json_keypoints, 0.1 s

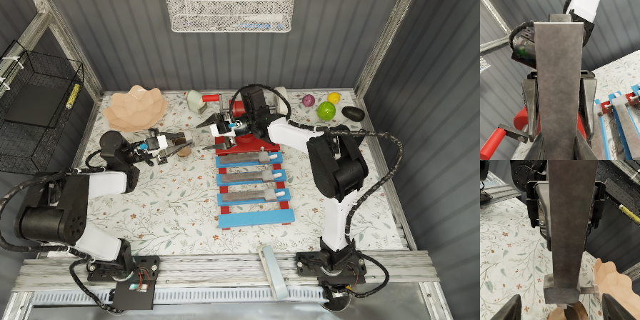R 328 64 215, -19 97 -18, 80 26 54, 62. L 301 111 241, 25 -97 7, -80 -24 -54, 24. Camera -177 -38 863, 54 -1 -84, -2 -100 -1
{"right": {"points": [351.0, -51.6, 236.2, 295.6, 53.9, 193.0, 360.7, 74.8, 237.4]}, "left": {"points": [270.8, 227.5, 233.5, 282.7, 106.1, 229.3, 318.4, 116.9, 253.4]}}

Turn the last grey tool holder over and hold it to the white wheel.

{"right": {"points": [350.8, -38.8, 237.1, 296.9, 67.6, 194.4, 362.8, 87.4, 238.6]}, "left": {"points": [270.3, 227.6, 235.0, 291.5, 109.1, 237.9, 307.4, 114.0, 249.0]}}
